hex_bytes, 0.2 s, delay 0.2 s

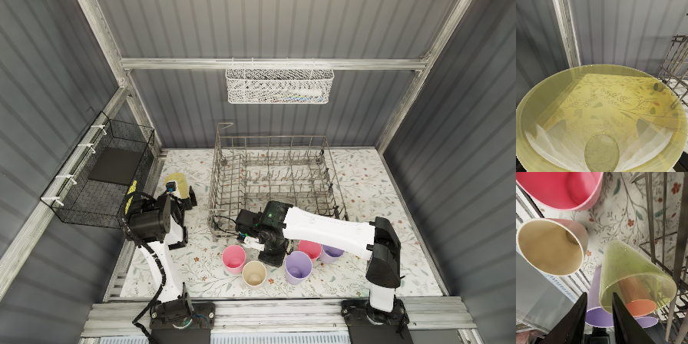R 53 741 256, 8 100 -3, 37 0 93, 33. L -333 809 561, -18 14 97, 98 1 18, 94. Camera 884, 0 77 63, 100 0 0

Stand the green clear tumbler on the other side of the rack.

80A80580F80180A7F3A3E87980867C8027F5802000
